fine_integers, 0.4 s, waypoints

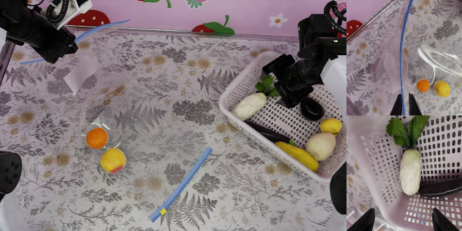R 444 -241 159, 28 24 -93, -72 -58 -37, 71. L 420 229 312, 40 -29 -87, -66 -75 -5, 8. Camera -17 4 839, 48 0 -88, 5 -100 2
44409,-24148,15925,-25160,12006,-2225,7090,42031,22898,31157,27196,-10465,7459,795

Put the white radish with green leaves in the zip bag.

46909,-22445,3647,-25041,12298,-2339,6958,42005,22891,31145,27201,-10461,7451,0
